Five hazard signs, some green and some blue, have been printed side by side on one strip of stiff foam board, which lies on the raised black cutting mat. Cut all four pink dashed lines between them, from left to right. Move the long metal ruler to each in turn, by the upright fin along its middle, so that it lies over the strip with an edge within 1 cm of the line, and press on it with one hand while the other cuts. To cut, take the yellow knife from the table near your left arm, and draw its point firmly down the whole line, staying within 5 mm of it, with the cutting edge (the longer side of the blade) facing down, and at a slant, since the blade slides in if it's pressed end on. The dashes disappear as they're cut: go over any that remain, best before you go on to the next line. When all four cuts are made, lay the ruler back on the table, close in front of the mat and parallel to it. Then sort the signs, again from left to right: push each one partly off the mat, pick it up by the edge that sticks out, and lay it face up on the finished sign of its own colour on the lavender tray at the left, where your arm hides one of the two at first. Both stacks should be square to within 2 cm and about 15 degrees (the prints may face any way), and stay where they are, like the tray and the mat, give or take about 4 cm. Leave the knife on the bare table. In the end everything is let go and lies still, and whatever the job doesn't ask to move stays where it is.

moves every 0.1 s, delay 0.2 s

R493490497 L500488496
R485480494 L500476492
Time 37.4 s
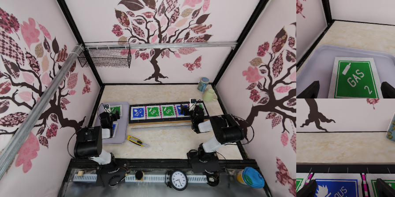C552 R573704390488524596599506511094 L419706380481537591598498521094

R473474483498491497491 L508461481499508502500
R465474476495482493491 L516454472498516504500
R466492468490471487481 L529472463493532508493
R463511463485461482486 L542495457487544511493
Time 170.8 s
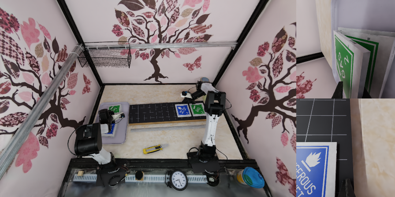C552 R569715403426567498494497600000 L418718379493558581513581443023

R498506481 L505496478
R497506477496500499500 L505499473
R497506476497500498500 L505499474
R497507474496500498500 L504492480499499500507
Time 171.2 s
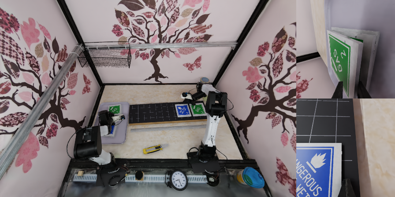C552 R569714400426567500494494600000 L419718373493560580513580441023

R498507474496500498500 L504485485498499499507
R498508474496499498500 L502475492500499500506
R498507474496499497500 L501471496
R499507475496499497500 L508458500502500500505
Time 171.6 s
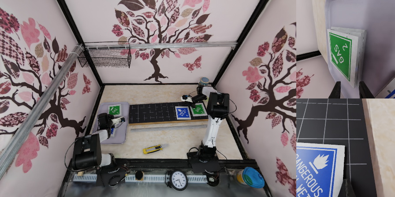C552 R568714393425566500495495600000 L420713368492558581513581443030

R499507474496499497500 L515446502504501500500
R499505479497499497500 L546459493504505498500
R499504480497499497500 L571479484502508496500
R500502485498499497500 L588502476498510495500
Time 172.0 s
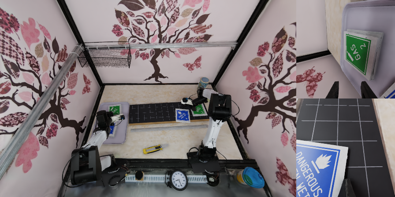C552 R567715386425566499495496600000 L426698370495551586510586449035

R500501489498499497500 L585513472497507495500
R501498493499499497500 L579513473498504496500
R501494496499499497500 L577508477500502495500
R500482499499499497500 L577504481502502495500
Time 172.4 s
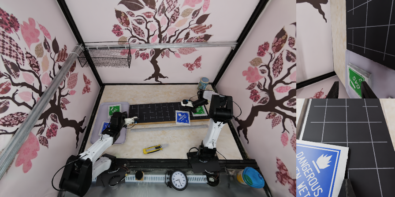C552 R567714382425566498495497600000 L464700361518552583500585447035

R500472502498499497500 L579498485505501494500
R513473510501501496500 L583487489508502491505
R525478516503503495500 L588482492510502489505
R546485522505505494500 L589481491509503488500
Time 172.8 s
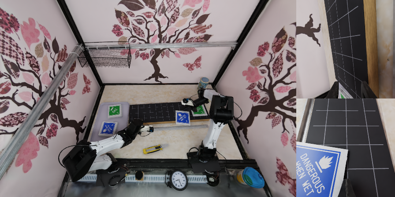C552 R567708384426567499494495600000 L489706353527555579493583445037

R563488530507507492500 L591484489508504488500
R572491536509507491500 L592485488507505489500
R572497535507507491500 L593486486507506489500
R565504531506505492500 L593487485506507490500
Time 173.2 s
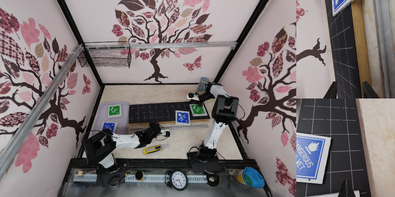C552 R586700397431571516504481598000 L523706348541548578493587451039

R561507530505505493500 L592489484506508491500
R541520523502503495500 L583494487505507492500
R522532517499501497500 L574500491504506493500
R508536507497499498500 L554509498503503496500
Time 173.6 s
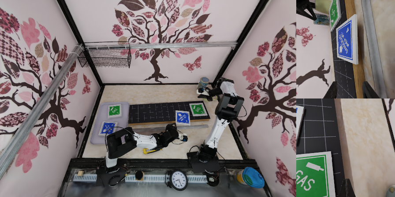C552 R603698407436572527509472596000 L550706343552542574494589454039

R505534504498499498500 L542514502503501498500
R505529500499499497500 L529516506
R504528497 L522515508
R505524497 L516509507
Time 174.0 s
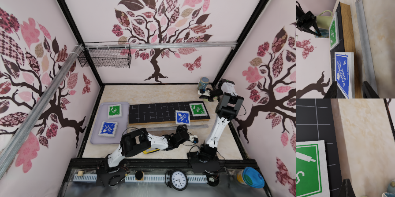C552 R605705407436572526509474596000 L565713344555540573494590456039

R505519498 L512504505501499498500
R505514500 L509497503501499497500
R505510501 L508494503501499497500
R505508501 L506493502501499497500
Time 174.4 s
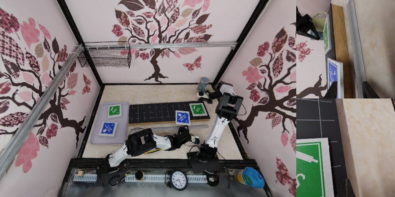C552 R604710406436573525508474596000 L568718345555540573493590456039

R505507501 L506494502
R504507501 L505495502
R504507500 L505496502
R504507500 L504496502
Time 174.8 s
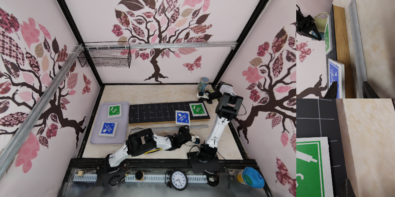C552 R604710406436573525508474596000 L568717345556539573494590457039

R503506500 L501498501
R502505500
R501504500
R500504500
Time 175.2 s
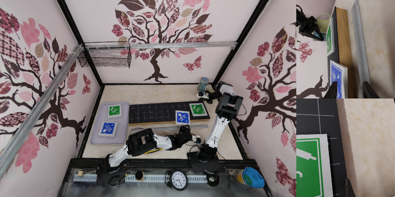C552 R605711406438574525507473596000 L570716346556538573495590457039

R500504500
R500503500
hold
hold
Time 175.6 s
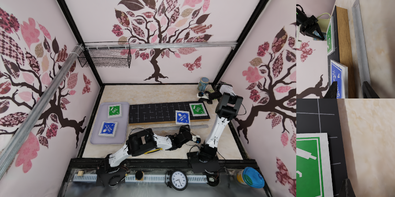C552 R605712406438574525507474596000 L569716346556538574496590457039

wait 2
L498501505500499500500
L495501510500498500500
L491501518500496500500
L487500526500494500500
L485500529500494500500
L484500528500494500500
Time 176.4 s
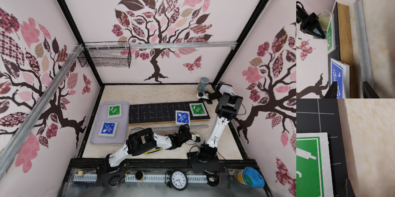C552 R605712406438574525507474596000 L567716350554538576497590457039

L487501522500495500500
L490501517500497500500
L494501510
L496501505
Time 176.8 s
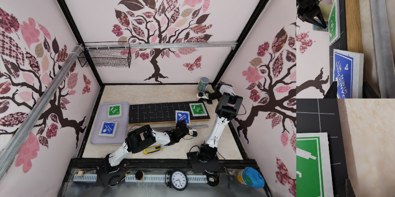C552 R605712406438574525507474596000 L563716357549537579500590457039

L498496503
L499491502500500502500
L499483504500501502488
L499475507500501502488
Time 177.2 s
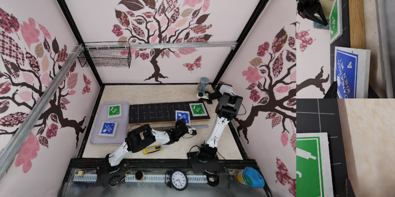C552 R605712406438574525507474596000 L563715358548537579501590457039

L499467508500501502482
L500460509501501501488
L501461506501502500477
L501467503501502499483
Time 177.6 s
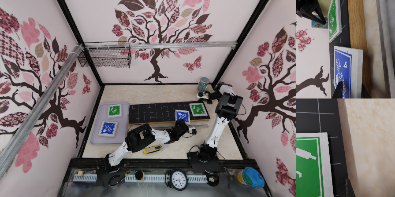C552 R605712406438574525507474596000 L562714360546540579498590456017

L499480501500502500491
L497505494497503505495
L498505494497503504495
L498502494498503503495
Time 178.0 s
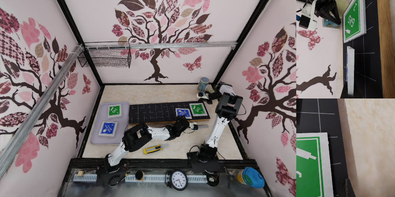C552 R605712406438574525507474596000 L562705363547536581501591459006

L499492495499502502495
L499481497
L499466497
L500452498
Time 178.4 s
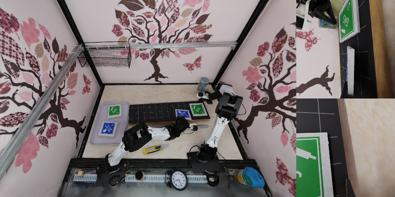C552 R605712406438574525507474596000 L562706362547539579497590457006

L483444497501496498495
L466440497502491496495
L437456493502481497495
L415477492501472498495
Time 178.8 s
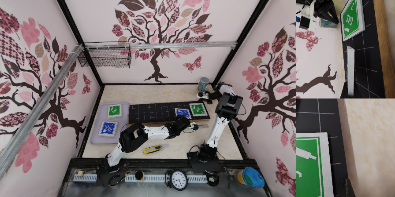C552 R605712406438574525507474596000 L558696361545540580498590456006

L402495493501466500495
L396501495501462500495
L394498497502460499495
L392493496503459498495
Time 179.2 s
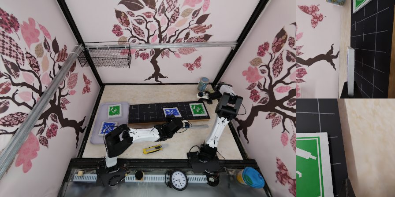C552 R605712406438574525507474596000 L528693357519542589510589456006

L391492494504459498495
L387495494504459500495
L384498493504459501495
L384499490504459503495
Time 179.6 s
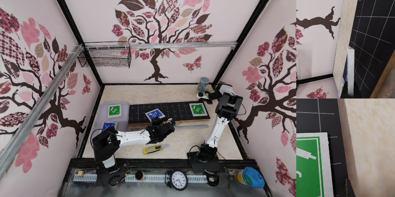C552 R605712406438574525507474596000 L502692354491542590526589462006

L384498488504460503495
L385496486504461504495
L386495485504462505495
L389493484504464505495
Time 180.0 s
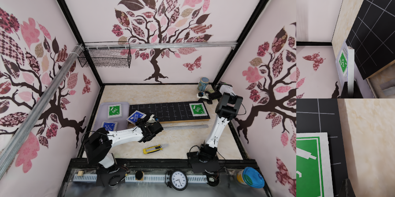C552 R605712406438574525507474596000 L469694352456543579540588474006

L395494484503466505495
L400495484503468505495
L427506489502477506495
L453517493501486506495
